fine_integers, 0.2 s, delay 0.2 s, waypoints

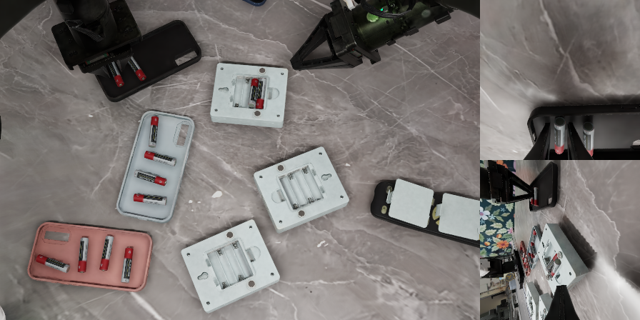R 403 -44 56, -17 83 -53, 27 -48 -84, 0. L 420 220 15, -1 0 -100, 44 -90 0, 20. Camera 11 13 723, 35 3 -94, 1 -100 -3
40257,-4430,5583,-20920,-3993,228,0,42002,21986,1544,-30581,-7074,158,1988

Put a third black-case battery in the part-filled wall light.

40267,-4425,5605,-20967,-4078,221,0,41646,22015,406,-30538,-6921,393,316
